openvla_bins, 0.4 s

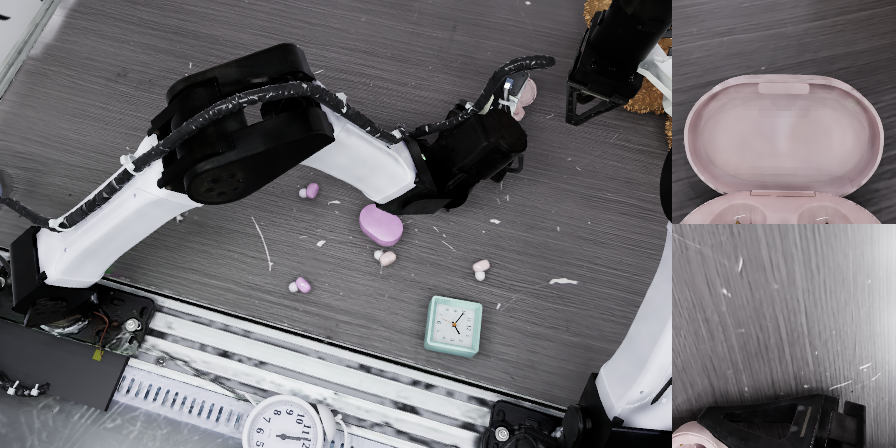R 288 -140 692, -9 50 86, -40 77 -49, 34. L 225 -147 819, 50 -54 68, 83 51 -21, 56. Camera 703, 0 -40 -92

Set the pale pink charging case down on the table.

128 128 128 128 129 128 90 128 128 128 127 128 127 40
